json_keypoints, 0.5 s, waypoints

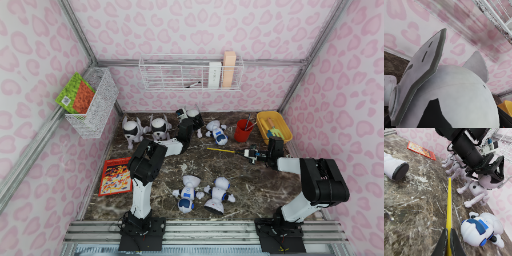R 317 -152 126, 26 95 -19, 86 -14 49, 6. L 526 81 154, 95 -21 -24, -3 -80 59, 92. Camera -116 70 884, 62 2 -79, 1 -100 -1
{"right": {"points": [285.8, -265.8, 149.4, 306.1, -150.6, 119.8, 328.1, -154.1, 132.3]}, "left": {"points": [412.2, 105.5, 182.3, 524.6, 35.4, 187.2, 527.6, 125.8, 120.3]}}

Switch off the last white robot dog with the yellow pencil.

{"right": {"points": [286.0, -265.8, 149.6, 308.7, -151.0, 121.4, 326.0, -153.7, 131.2]}, "left": {"points": [411.1, 106.1, 204.6, 524.2, 52.5, 206.3, 528.8, 108.3, 162.1]}}
